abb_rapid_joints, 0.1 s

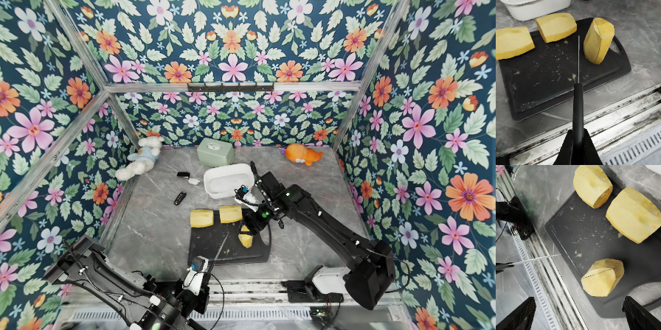R joints 38 76 68 -58 -30 -6, 183 -59 192, -5 60 -80, 75 -50 -42, 85. L joints -119 75 54 -72 -49 -99, 19 74 155, 67 -34 -66, -39 -92 8, 9. Camera -112 -63 889, 63 0 -78, -1 -100 -1
T_ROB_R: MoveAbsJ [38.0,76.3,67.6,-58.1,-30.1,-6.2], vmax, fine, tool0;
T_ROB_R: g_MoveTo 85.3;
T_ROB_L: MoveAbsJ [-119.3,74.9,54.0,-71.7,-48.9,-99.0], vmax, fine, tool0;
T_ROB_L: g_MoveTo 9.3;

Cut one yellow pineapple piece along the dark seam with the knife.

T_ROB_R: MoveAbsJ [39.8,74.1,64.6,-53.4,-26.5,-14.1], vmax, fine, tool0;
T_ROB_R: g_MoveTo 85.8;
T_ROB_L: MoveAbsJ [-126.9,74.0,52.4,-77.4,-45.6,-102.4], vmax, fine, tool0;
T_ROB_L: g_MoveTo 0.5;
